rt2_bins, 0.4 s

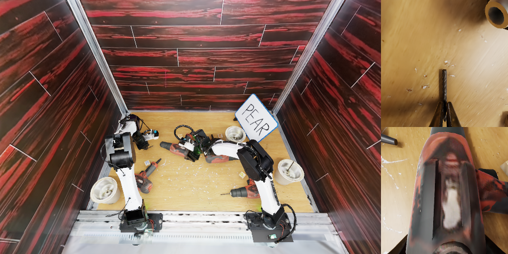R 366 83 28, 22 60 -77, 94 -34 1, 68. L 414 354 17, 3 -15 -99, -86 -50 5, 4. Camera -134 62 897, 63 0 -78, 0 -100 -1

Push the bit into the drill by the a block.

0 128 128 128 128 128 128 181 130 128 137 128 127 128 255
